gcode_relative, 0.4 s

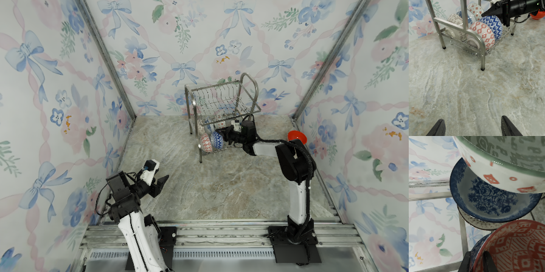R 495 4 145, 51 83 -23, -11 -20 -97, 12. L 203 265 208, 76 -51 -40, -56 -83 0, 55. Camera -125 87 877, 63 -1 -78, -1 -100 1

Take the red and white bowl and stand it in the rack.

T1 G91 G1 X-0.2 Y0.2 Z-0.5 A0.0 B0.0 C0.0 S0.0
T2 G91 G1 X0.2 Y0.3 Z0.0 A0.1 B-0.1 C0.1 S55.7
